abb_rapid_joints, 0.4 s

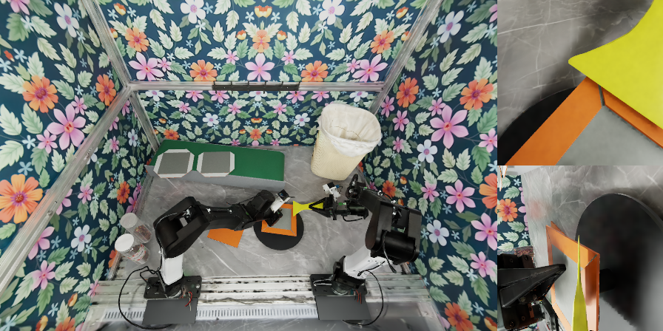R joints -19 91 48 -51 -64 -8, 266 -240 121, 26 86 -44, -8 -44 -90, 7. L joints -56 107 57 13 3 2, 271 -108 89, 41 -68 -61, -86 -51 0, 0. Camera -146 42 898, 64 -2 -77, -2 -100 1
T_ROB_R: MoveAbsJ [-19.4,90.8,47.5,-51.2,-64.3,-8.1], vmax, fine, tool0;
T_ROB_R: g_MoveTo 7.1;
T_ROB_L: MoveAbsJ [-56.2,106.9,57.2,12.6,2.7,1.5], vmax, fine, tool0;
T_ROB_L: g_MoveTo 0.0;

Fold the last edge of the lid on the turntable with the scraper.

T_ROB_R: MoveAbsJ [-19.7,89.4,46.6,-48.1,-63.1,-8.7], vmax, fine, tool0;
T_ROB_R: g_MoveTo 0.0;
T_ROB_L: MoveAbsJ [-56.7,107.7,56.8,12.4,2.0,0.8], vmax, fine, tool0;
